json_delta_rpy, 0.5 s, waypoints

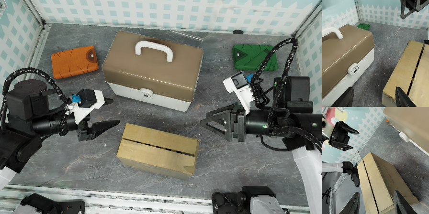R 203 -164 284, 24 88 -40, 55 -47 -69, 43. L 238 82 268, 29 -87 -39, -95 -29 -6, 59. Camera 19 -34 807, 39 -2 -92, -4 -100 1

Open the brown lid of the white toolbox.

{"right": {"position": {"x": 71.9, "y": 13.5, "z": 15.0}, "rotation": {"roll": 13.7, "pitch": 10.5, "yaw": -27.3}, "grip": 0.49}, "left": {"position": {"x": 49.1, "y": 35.3, "z": 15.0}, "rotation": {"roll": -29.6, "pitch": 30.4, "yaw": 10.6}, "grip": 0.78}}
